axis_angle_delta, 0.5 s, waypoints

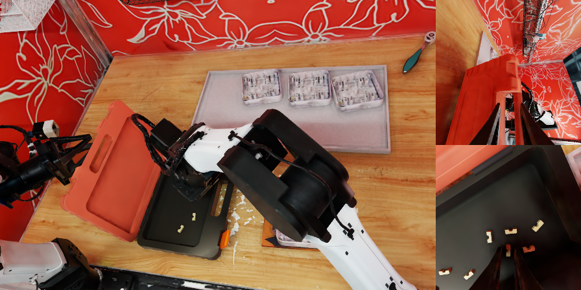R 253 109 19, 17 29 -94, 84 -54 -1, 21. L 250 309 195, 70 -71 -13, -1 -19 98, 32. Camera -92 -191 705, 53 32 -79, 19 -95 -26

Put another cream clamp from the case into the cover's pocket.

right position: 0.0 -0.1 0.0; gripper: 0.7
left position: 0.0 0.0 0.0; rotation: -0.81 0.42 0.40 0.1; gripper: 3.2
